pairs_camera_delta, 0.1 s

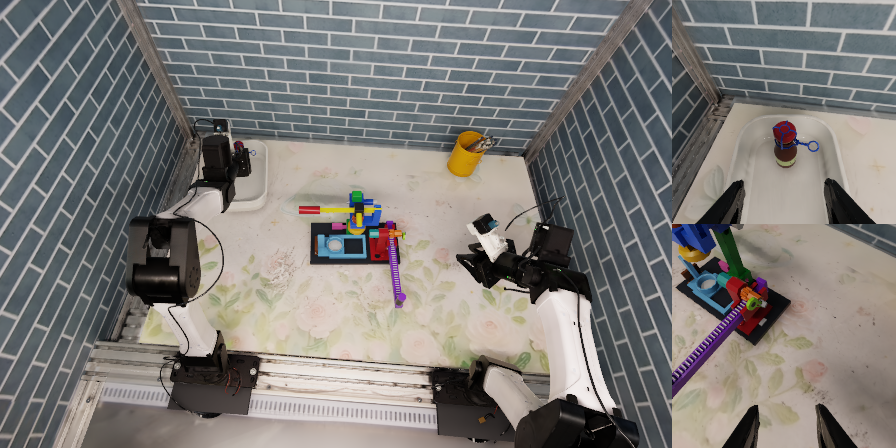R 306 70 813, -47 -17 87, 79 -51 33, 39. L -286 -194 966, -11 -54 84, 99 -7 8, 58. Camera 911, 2 -51 -86

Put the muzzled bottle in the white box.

R: position x=+0 y=+0 z=+0 grip=-1 | L: position x=+1 y=+4 z=+4 rotation rx=-0.5 ry=+0.1 rz=-0.1 grip=+1
